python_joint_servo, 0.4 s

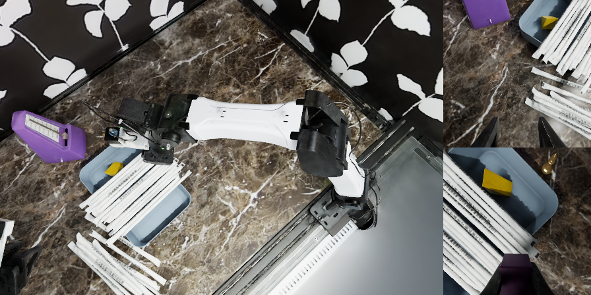R joints 37 123 104 -49 -4 -10, 400 8 95, 25 29 -92, 74 -68 -1, 29. L joints 20 102 83 -58 32 67, 384 345 141, 34 -45 -82, -78 -62 1, 43. Camera 138 13 781, 22 -20 -96, -65 -76 0
right.servo_j([0.643, 2.139, 1.811, -0.848, -0.077, -0.180])
right.gripper.move(0.029)
left.servo_j([0.356, 1.788, 1.450, -1.010, 0.550, 1.166])
left.gripper.move(0.043)

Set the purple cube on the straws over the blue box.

right.servo_j([0.773, 2.197, 1.945, -0.879, -0.012, -0.038])
right.gripper.move(0.023)
